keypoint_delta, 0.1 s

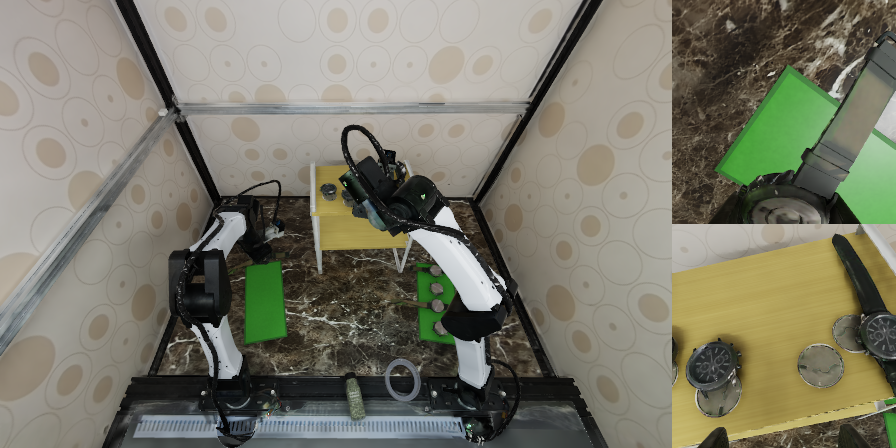R 99 480 475, 5 61 79, 99 8 -13, 58. L -243 778 500, 8 99 11, 71 2 -70, 44. Camera 876, 1 77 64, 100 -1 0

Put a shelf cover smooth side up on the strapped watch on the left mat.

R507510510525507501516492496 L502517506474503482481503476
